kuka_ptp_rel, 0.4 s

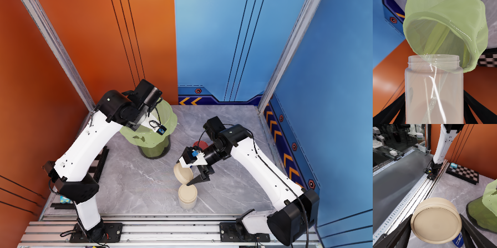R joints 30 79 77 -77 -57 -83, 149 -59 278, -30 79 -53, 90 41 11, 83. L joints -42 108 136 -87 -38 94, 359 116 371, 72 18 -67, -61 62 -49, 83. Camera -117 -61 868, 64 -1 -77, 0 -100 0

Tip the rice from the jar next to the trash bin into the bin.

R: GRIP(72.7)
L: PTP_REL {A1 -2.86, A2 -10.17, A3 -11.66, A4 2.00, A5 7.70, A6 -13.43}
L: GRIP(73.0)
